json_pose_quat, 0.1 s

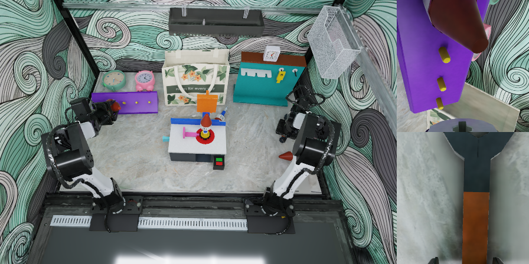R 353 -434 21, 34 -13 -93, -38 -92 -1, 42. L 409 370 130, 84 -28 -46, 52 20 83, 44. Camera -194 -12 931, 51 0 -86, 1 -100 1
{"right": {"position": [0.353, -0.434, 0.021], "rotation": [0.031, 0.964, -0.191, 0.184], "gripper": 0.042}, "left": {"position": [0.409, 0.370, 0.130], "rotation": [0.470, 0.590, 0.617, 0.225], "gripper": 0.044}}

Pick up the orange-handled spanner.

{"right": {"position": [0.352, -0.438, 0.014], "rotation": [0.040, 0.964, -0.204, 0.167]}, "left": {"position": [0.419, 0.357, 0.131], "rotation": [0.519, 0.526, 0.662, 0.128], "gripper": 0.000}}
